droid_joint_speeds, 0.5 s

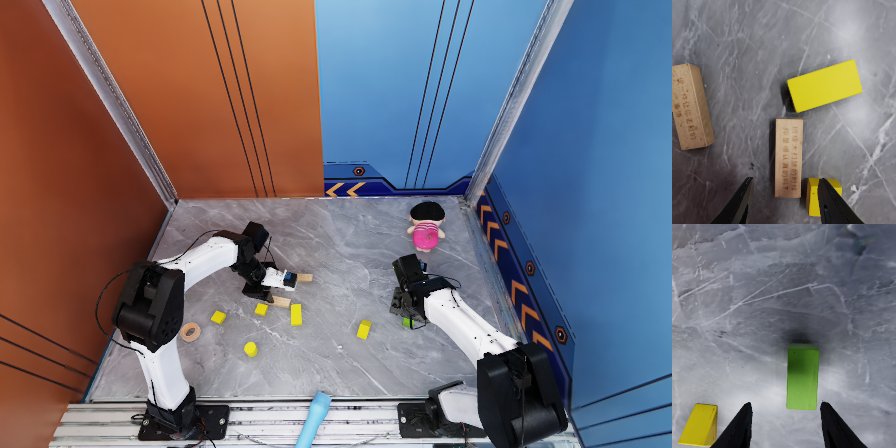R joints 16 75 43 -41 8 32, 258 -257 76, 33 -6 -94, -30 -95 -4, 52. L joints -20 110 77 -53 19 82, 321 129 56, -6 -32 -95, -97 22 -1, 48. Camera -129 -65 899, 65 0 -76, -1 -100 -1

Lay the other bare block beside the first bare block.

[-0.01, 0.00, -0.05, 0.07, -0.02, -0.01, 0.43, 0.00, 0.00, 0.00, 0.00, 0.00, 0.00, 0.47]
